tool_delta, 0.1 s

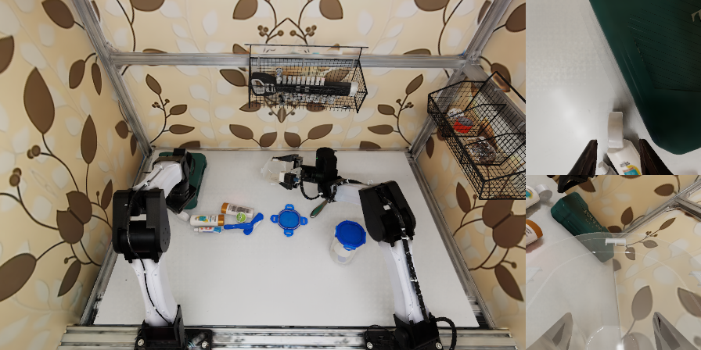R 45 756 658, -95 12 29, 8 -80 59, 71. L -284 815 536, -23 97 10, 47 2 88, 40. Camera 885, 0 77 64, 100 0 0

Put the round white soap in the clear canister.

R500498500500500500490 L497502511499500500499
